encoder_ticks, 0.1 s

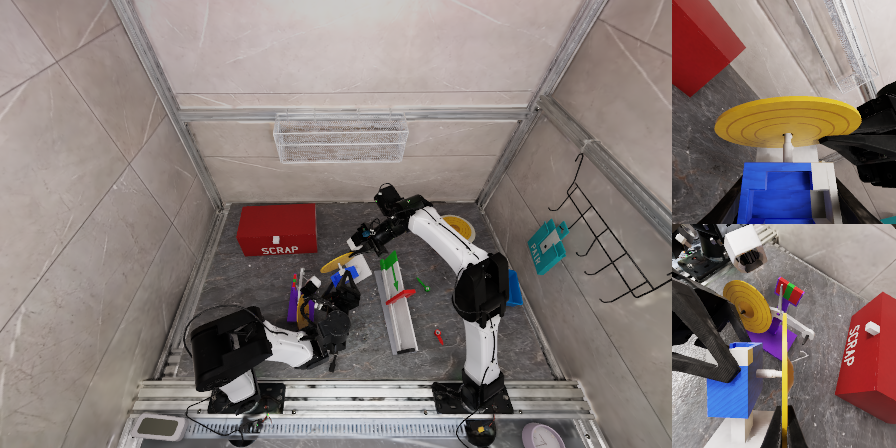R joints 28 119 112 -68 -51 -92, 338 14 216, -22 77 -60, 85 45 27, 3. L joints -65 93 27 63 -59 -58, 275 47 177, 99 -11 -5, -2 -57 82, 56. Camera -116 60 901, 64 0 -77, 0 -100 0
2362,3400,3323,1269,1463,1002,3,1303,3108,2354,2759,1373,1390,56

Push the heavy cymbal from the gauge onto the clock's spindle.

2361,3384,3291,1305,1460,1010,0,1304,3107,2353,2757,1375,1390,16
